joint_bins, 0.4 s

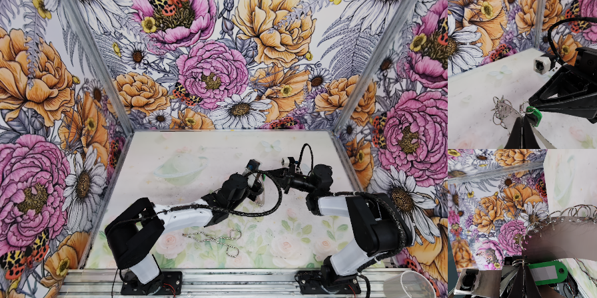R joints 7 94 31 63 -63 101, 328 -111 193, 33 94 -1, -16 5 -99, 1. L joints -54 94 51 27 -13 -4, 315 -69 198, 74 -62 -26, -64 -77 1, 3. Camera -138 58 886, 65 0 -76, 0 -100 0

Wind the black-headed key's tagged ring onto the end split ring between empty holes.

128 128 128 128 128 128 0 128 128 128 127 128 128 0
